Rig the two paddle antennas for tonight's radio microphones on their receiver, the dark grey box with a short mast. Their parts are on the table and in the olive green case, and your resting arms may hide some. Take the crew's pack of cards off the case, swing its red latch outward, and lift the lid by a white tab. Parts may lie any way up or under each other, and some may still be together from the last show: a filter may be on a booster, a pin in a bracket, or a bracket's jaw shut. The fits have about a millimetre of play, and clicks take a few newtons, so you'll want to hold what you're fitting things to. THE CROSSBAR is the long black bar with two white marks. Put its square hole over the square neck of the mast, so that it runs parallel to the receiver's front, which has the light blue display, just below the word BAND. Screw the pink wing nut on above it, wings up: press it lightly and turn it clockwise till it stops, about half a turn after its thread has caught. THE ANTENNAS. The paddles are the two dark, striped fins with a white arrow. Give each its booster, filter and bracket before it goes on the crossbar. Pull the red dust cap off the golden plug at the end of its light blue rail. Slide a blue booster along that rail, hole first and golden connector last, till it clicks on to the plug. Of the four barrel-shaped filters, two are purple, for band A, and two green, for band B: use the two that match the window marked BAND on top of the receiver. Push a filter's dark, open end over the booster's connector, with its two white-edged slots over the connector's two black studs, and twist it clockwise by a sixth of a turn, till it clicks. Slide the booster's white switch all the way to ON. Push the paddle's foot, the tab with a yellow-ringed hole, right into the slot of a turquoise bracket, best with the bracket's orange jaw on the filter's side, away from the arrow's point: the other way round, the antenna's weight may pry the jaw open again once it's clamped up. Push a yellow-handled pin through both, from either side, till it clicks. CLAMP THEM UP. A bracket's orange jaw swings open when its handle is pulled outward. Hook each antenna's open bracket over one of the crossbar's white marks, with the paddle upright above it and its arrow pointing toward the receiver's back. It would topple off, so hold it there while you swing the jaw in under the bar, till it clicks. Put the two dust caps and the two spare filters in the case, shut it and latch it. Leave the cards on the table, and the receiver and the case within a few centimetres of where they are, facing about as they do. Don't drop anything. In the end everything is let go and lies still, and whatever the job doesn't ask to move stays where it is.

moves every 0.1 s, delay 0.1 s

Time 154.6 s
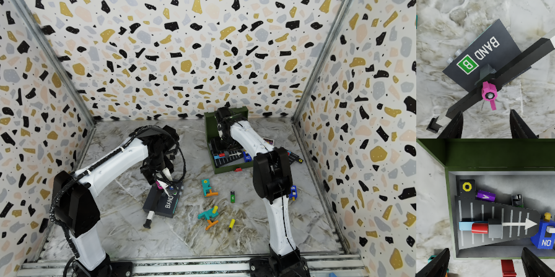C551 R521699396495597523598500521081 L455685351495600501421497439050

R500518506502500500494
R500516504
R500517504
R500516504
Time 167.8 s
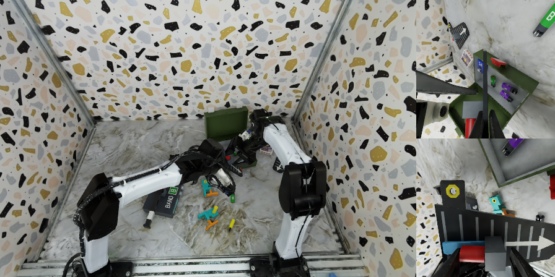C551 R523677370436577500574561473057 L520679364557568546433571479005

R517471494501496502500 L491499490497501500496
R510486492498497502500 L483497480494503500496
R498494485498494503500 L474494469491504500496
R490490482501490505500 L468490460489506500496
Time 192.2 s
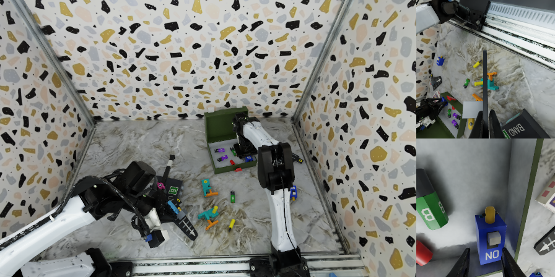C551 R550712396520598506596480519037 L475667308566575494430558459005

R496509498496499512500
R495509497495499513500
R496510498495499514500
R497510499495498514500
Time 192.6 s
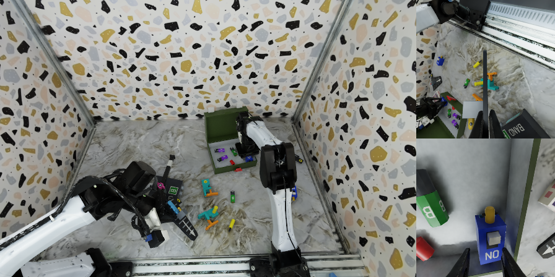C551 R550712396513599505597487519037 L475667308566575494430558459005

R496510499495498512500
R495511499496498509500
R494511498496498507500
R494511498496498505500
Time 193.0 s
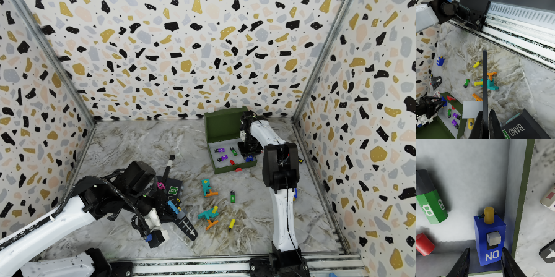C551 R551712396506600504598493519037 L475667308566575494430558459005

R494511498496498505500
R494511498496498505500
R495511499496499505494
R498511499497500503494
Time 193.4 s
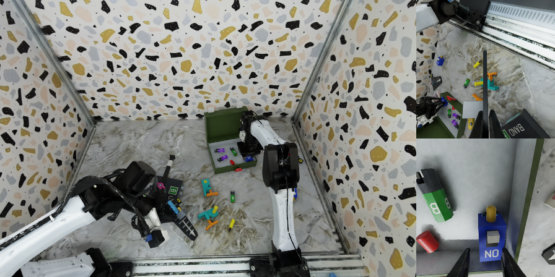C551 R550711396503600503598496520036 L475667308566575494430558459005

R499511499498500502488
R497511499498500501488
R496511498498499501488
R497511498498500500488
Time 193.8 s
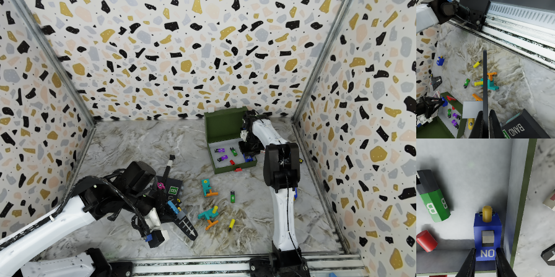C551 R551711396501600503598498520022 L475667308566575494430558459005

R498511498498500499489
R500511497498500498491
R501511497498500498494
R502511497498500497495
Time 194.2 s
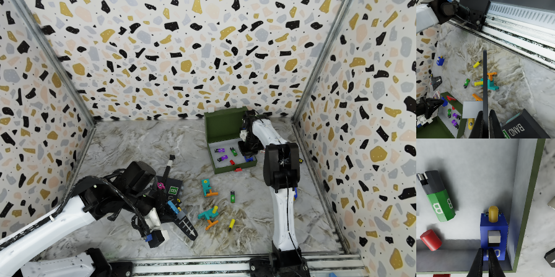C551 R550711396499600502598501520005 L475667308566575494430558459005

R502511496498500497500
R502511496497500497500
R502511496497500497500
R502511496497500497500
R502511497498500497500
R502511497498500497500
R502511496498500497500
R502511496497500497500
R502511496497500497500
R502511496497500497500
R502511496498500497500
R502511497498500497500
R502511496498500497500
R502511496497500497500
R502511496497500497500
R502511496497500497500
R502511496498500497500
R501500498
R500489499499500499500
R500484499498500498500
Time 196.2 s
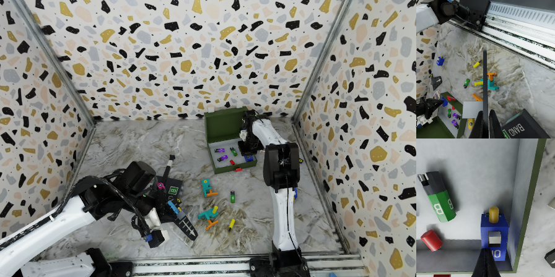C551 R549711396499600502598501520000 L475667308566575494430558459005

R500478500499500497500
R500478500
R500479499
R500481498
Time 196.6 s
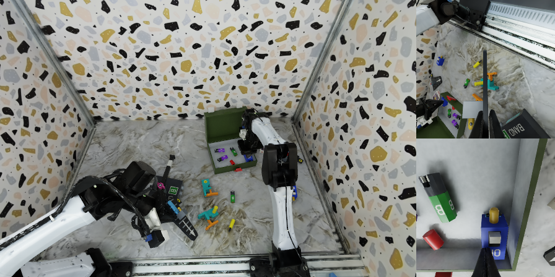C551 R549710396499600499598501520000 L475667308566575494430558459005

R501483499502500498500
R501483501503500498500
R501483502503500498500
R501485502503500498538
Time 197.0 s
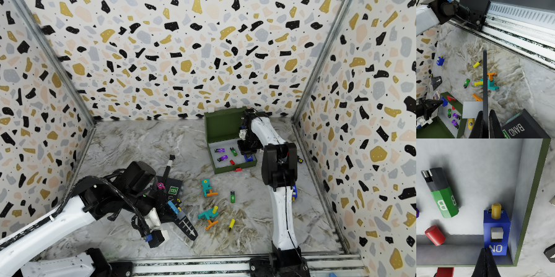C551 R549710396499600498598501520000 L475667308566575494430558459005

R501487502503501499538
R501490501502501499524
R501491501
R501491501
